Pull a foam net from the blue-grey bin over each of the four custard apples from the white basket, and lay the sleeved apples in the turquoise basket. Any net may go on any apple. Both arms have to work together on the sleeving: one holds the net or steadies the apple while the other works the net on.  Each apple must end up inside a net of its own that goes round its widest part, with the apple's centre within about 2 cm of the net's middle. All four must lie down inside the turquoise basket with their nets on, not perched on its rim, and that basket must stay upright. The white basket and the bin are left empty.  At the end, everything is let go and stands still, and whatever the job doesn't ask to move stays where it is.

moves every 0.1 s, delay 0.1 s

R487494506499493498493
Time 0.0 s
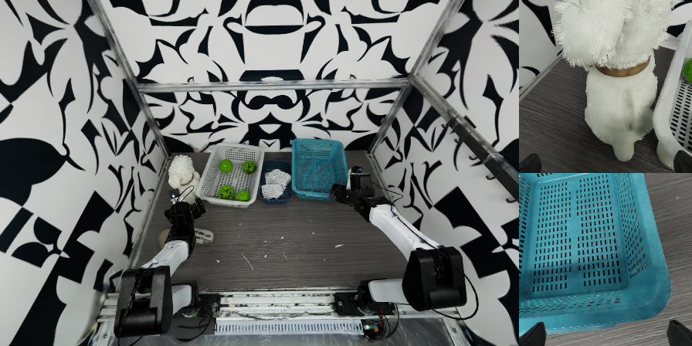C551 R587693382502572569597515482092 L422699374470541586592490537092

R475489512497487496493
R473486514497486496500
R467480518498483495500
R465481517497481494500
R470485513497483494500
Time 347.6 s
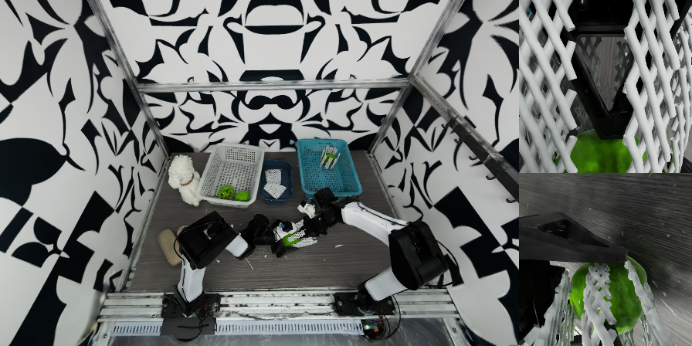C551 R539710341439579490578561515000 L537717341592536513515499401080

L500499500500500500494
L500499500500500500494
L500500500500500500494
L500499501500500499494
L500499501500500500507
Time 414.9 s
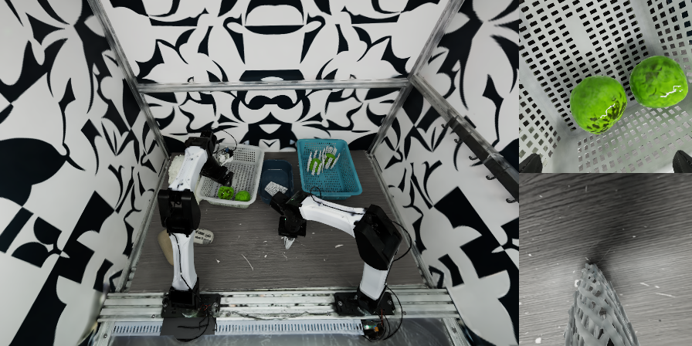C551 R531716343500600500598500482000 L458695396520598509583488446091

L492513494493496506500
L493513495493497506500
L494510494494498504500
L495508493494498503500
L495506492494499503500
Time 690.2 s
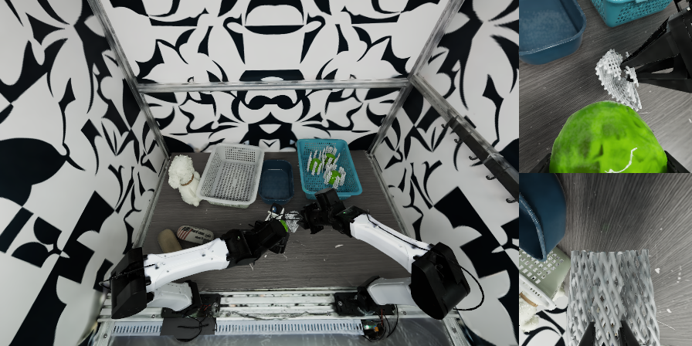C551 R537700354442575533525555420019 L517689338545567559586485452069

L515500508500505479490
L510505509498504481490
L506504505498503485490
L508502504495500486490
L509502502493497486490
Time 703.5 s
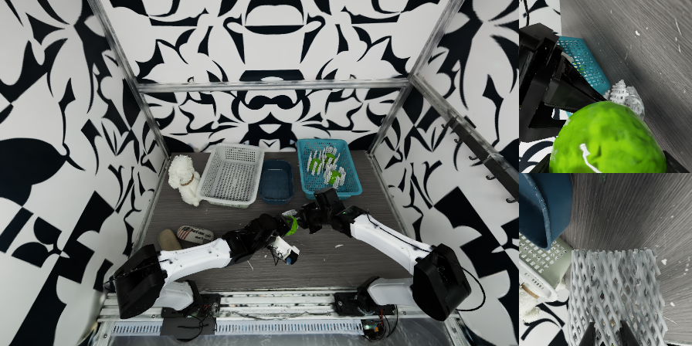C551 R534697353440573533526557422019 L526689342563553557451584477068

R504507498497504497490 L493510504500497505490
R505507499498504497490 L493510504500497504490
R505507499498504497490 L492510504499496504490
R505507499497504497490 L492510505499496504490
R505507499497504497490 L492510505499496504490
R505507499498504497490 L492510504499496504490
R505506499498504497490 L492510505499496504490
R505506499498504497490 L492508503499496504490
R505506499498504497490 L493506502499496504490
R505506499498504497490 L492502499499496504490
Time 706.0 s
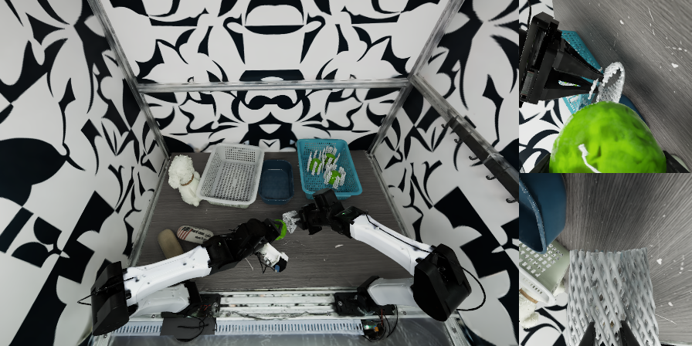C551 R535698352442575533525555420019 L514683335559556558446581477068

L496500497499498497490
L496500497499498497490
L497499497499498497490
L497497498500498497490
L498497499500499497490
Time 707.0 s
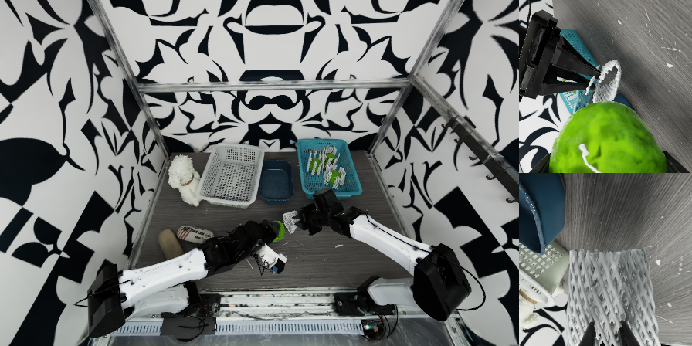C551 R535698352442575533525554420019 L513683334559555559448582475068

L501498501
hold
hold
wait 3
L507504505498497502490
L514508509497495503490
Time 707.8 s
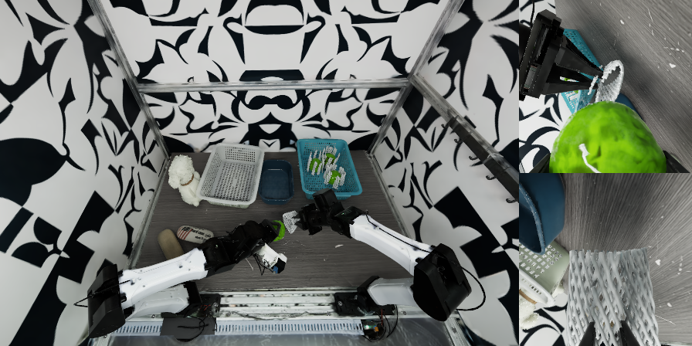C551 R535698352442575533525554420019 L513683334559555559448582475068

L519510513495493504490
L521505513496493503490
L518498512497493501490
L514498510498495500490
L510500508499496500490
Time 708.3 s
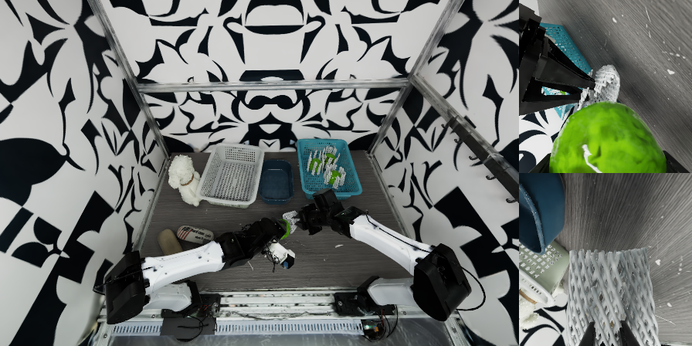C551 R535698352442575533525554420019 L519688339552561560446578467068

L509502507499497501490
L509500506
L510498507
L510497507
L510498508
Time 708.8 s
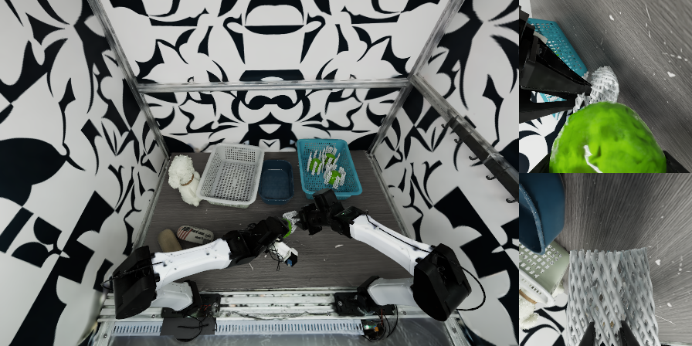C551 R535698352442575533525554420019 L521691340549563560445576465068

L509497507
L508495505
L507494504
L506494503
L506494503
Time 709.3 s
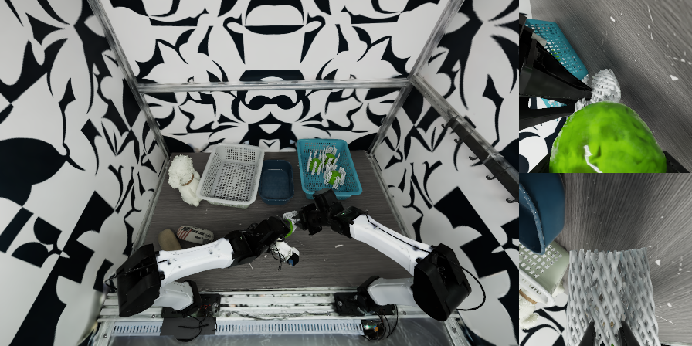C551 R535698352442575533525554420019 L522691341549563560446576465068

L506494503
L505496503
L502498501
hold
R499499499 L500501500491490490490
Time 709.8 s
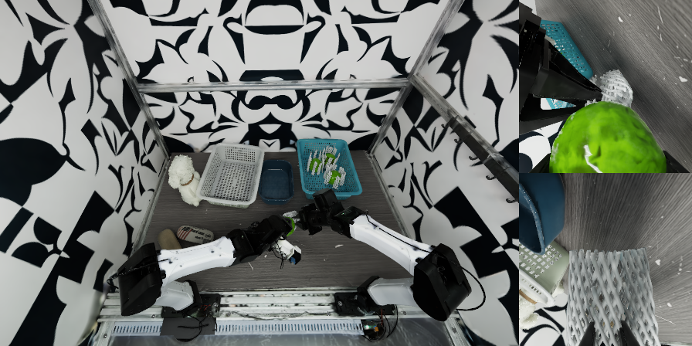C551 R535698352442575533525554420019 L523690342550562561446577465068

R499498498 L500501500482479480490
R499498499 L500501500475471472490
R499498499 L499501500472467467490
R499497499 L499501500470465465490
R499497499 L499501499469464464490
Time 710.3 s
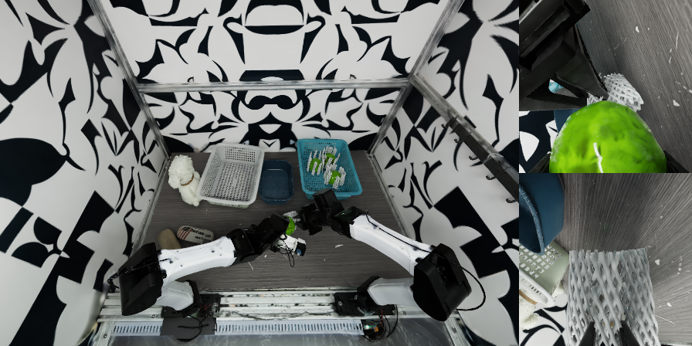C551 R535699352442575532525554420019 L523690342550563560491573432068

R498497499 L499501499468463464490
R498496499 L498501500468463464490
R498496499 L498501499468463463490
R498496499 L498502499468463464490
R499495500 L498502499468463464490
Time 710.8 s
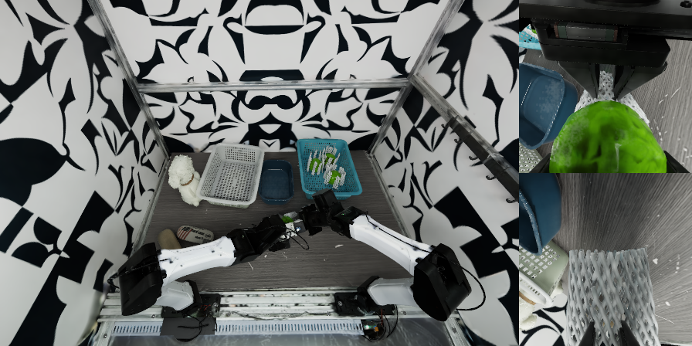C551 R535699351442575532525553419019 L523690342550563559550535421068

R499495500 L498502499468463464490
R499495501 L498502499468463464490
R499495501 L498502499468463464490
R499496501 L498502499468464464490
R498496500 L498502499468464464490
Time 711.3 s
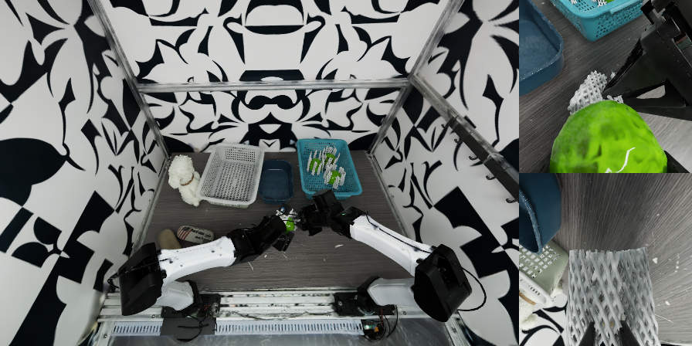C551 R535698351443575532525554419019 L523690342551563559582485445068

R498497500 L498501499468464464490
R498497500 L498501500468463464490
R498497500 L498501500468463464490
R498497499 L498501500469463464490
R498497499 L498501500469463464490
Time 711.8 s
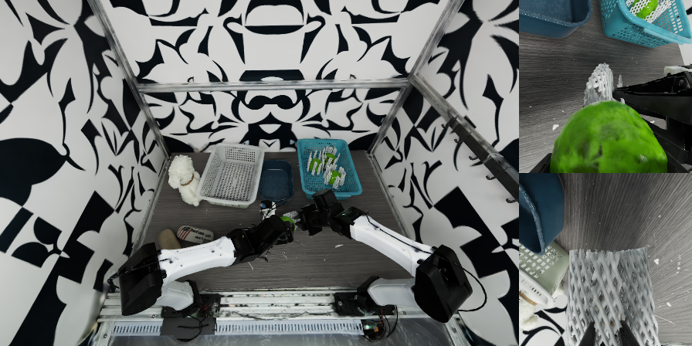C551 R535698352443575534525554420019 L524690341552563558575434504068

R498498498 L498501500469463464490
R498498498 L497501501469463464490
R498498498 L497501501469463464490
R498499498 L497501501478473474490
R498499498 L497501501486483485490
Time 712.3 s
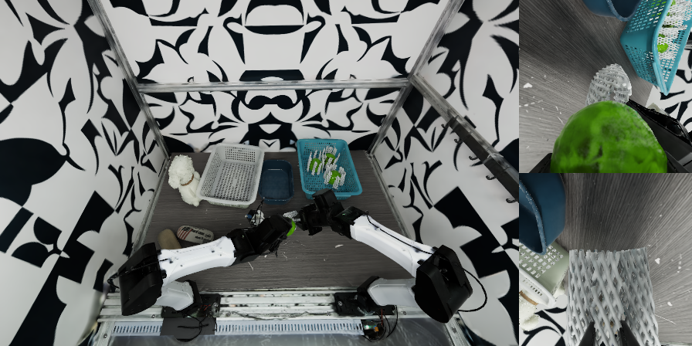C551 R535698352443575534525554420019 L524690341553562558536422551068

R498499498 L497502501493491493490
R498499498 L496502501497495497490
R498499499 L496502501499497499490
R498499499 L496502501
R498499499 L496502501
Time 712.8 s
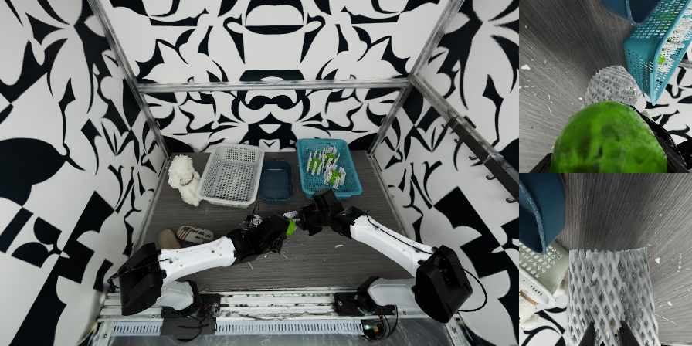C551 R535698352443575534525554420019 L524690341553562558527423558068

R498499499 L496502501
R499499499 L496502501
R499499499 L496502501
L496502501
L497502501
L497502501
L497502501
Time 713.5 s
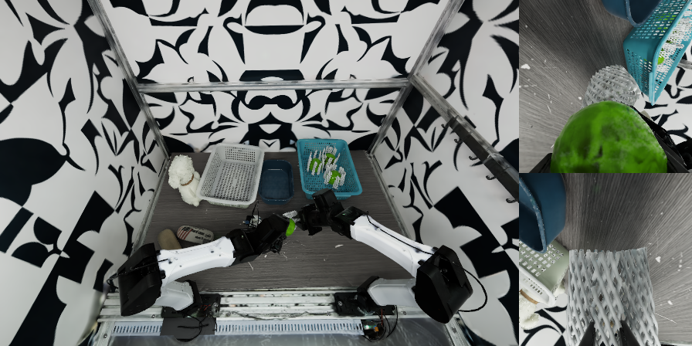C551 R534697351443575533525554420019 L524690341554561558526423558068

L497502501
L498502501
L498502502
L498502502
R500501498 L498502501510510513490
R501501497 L498502501519521524490
R501501497 L499502501526530532490
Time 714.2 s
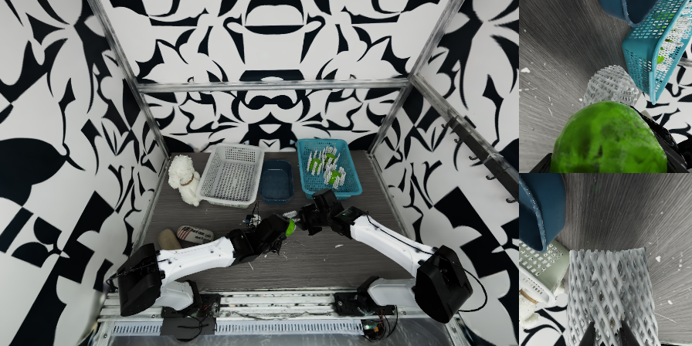C551 R535697351443575533525554420019 L523690341552561559540421546068

R501501498 L500502500530536537490
L501503499531539539490
R500500499 L502503498532541540490
L504503496531542541490
L505503495531543541490
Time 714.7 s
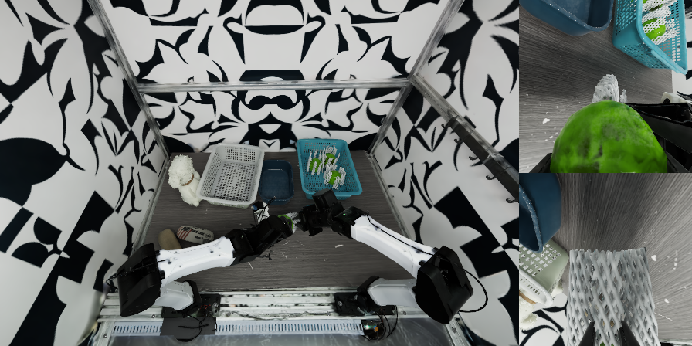C551 R535698350443576532525553419019 L522689343549561562582443491068

R499499501 L506504494530544541490
L506504493530545541490
L506504493530545542490
R499499501 L506504493530545542490
L507504493530545541490
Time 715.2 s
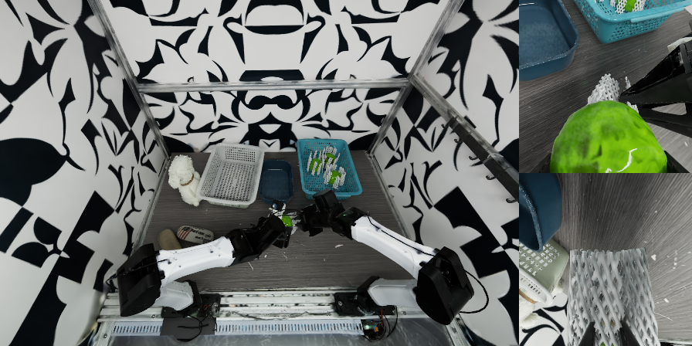C551 R535697350443575533525554420019 L521689343548562562582494443068

L507503494530545541490
L507503494530545541490
L507503493530545541490
L508503493530545540490
L508503493530544540490
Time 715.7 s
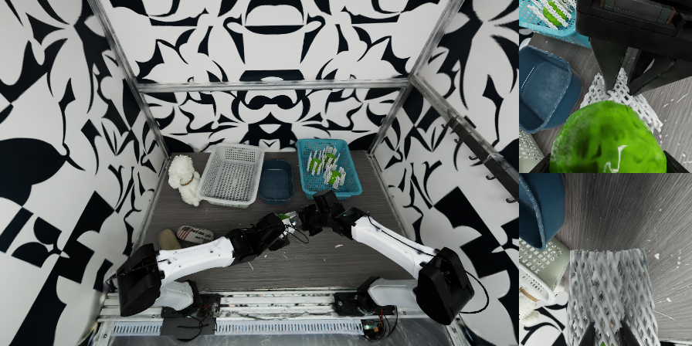C551 R534697351442574533525555420019 L521689343547562563535553422068

R501502499 L508503493530544540490
R502502499 L509503493530544540490
R502502499 L509502493530545540490
R503502499 L509502493530545540490
R503502499 L509503493511523517490
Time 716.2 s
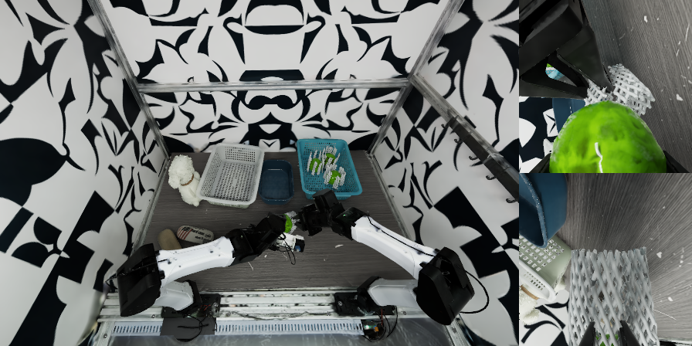C551 R534696351442574533525556421019 L521689343546561564466579448068

R503502499 L509503493493501494490
R503502499 L509502493479483475490
R502501499 L509502493471473465490
L509502493466468460490
R501499502 L509502493464465457490
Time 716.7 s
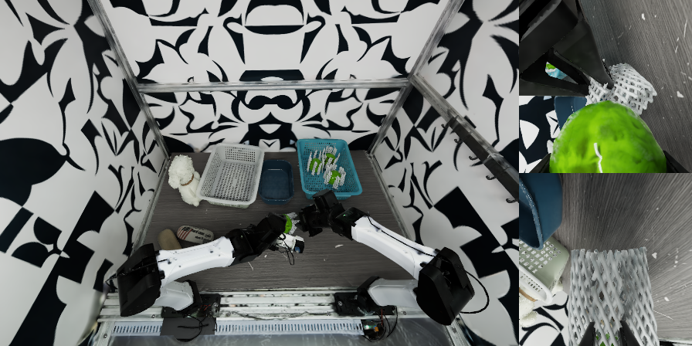C551 R535697350443576532526553419019 L521690343546562564495573432068

R500498503 L510502493463464456490
R500497503 L509502493463464455490
R500497503 L510502493462464455490
R499497503 L510502493462463455490
R499497503 L509502493462463454490
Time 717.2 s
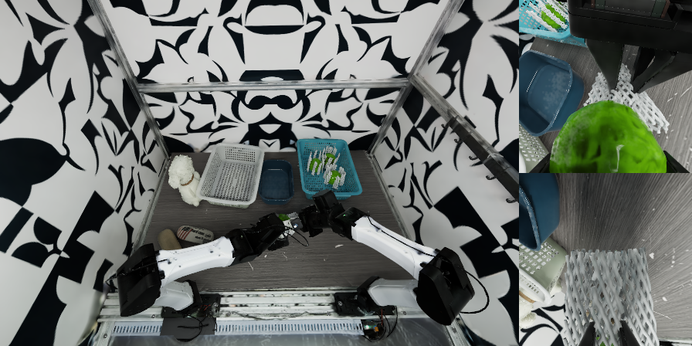C551 R535697350443576532525553419019 L521690343546562563559532425068

R499497503 L509502493462463454490
R499497502 L509502493462463455490
R499497501 L509502493462463455490
R499497501 L509502493462464455490
R499497501 L509502493463464455490
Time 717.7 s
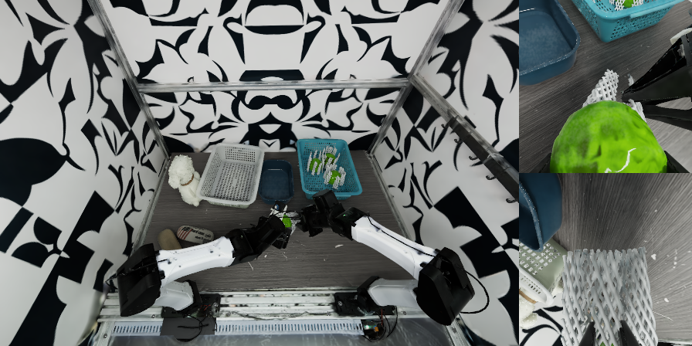C551 R535697350443576533525554419019 L521690343547562562587476458068

R499497500 L509502493463463455490
R499497500 L509502493462463455490
R499497500 L509502493462463455490
R499498499 L509502493463463455490
R499498499 L509502493463464455490
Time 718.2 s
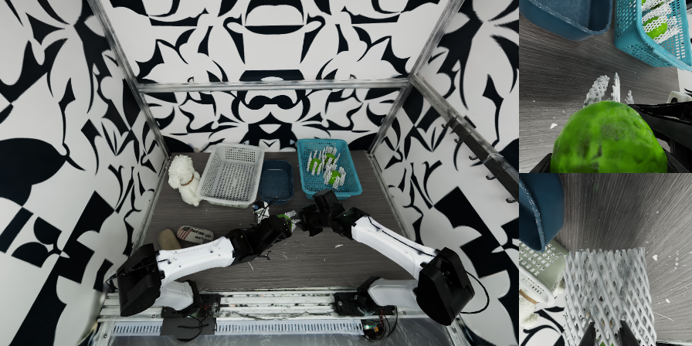C551 R535697351443575534525554420019 L521690343548562562569429517068

R498499498 L509502493463464455490
R498499498 L509502493472475467490
R498499498 L509502493481485478490
R499499498 L509502493488494487490
R499499498 L509502493492499492490
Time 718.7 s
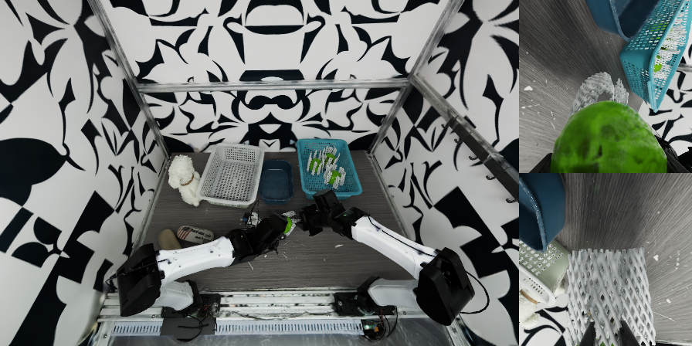C551 R535697351443575534524554420019 L521690343548561563530421554068

R499499498 L509502493494502494490
R498499498 L509502493495503496490
R498499498 L508502494496503497490
R498499499 L507502495497503498490
R498499499 L505502497498502499490
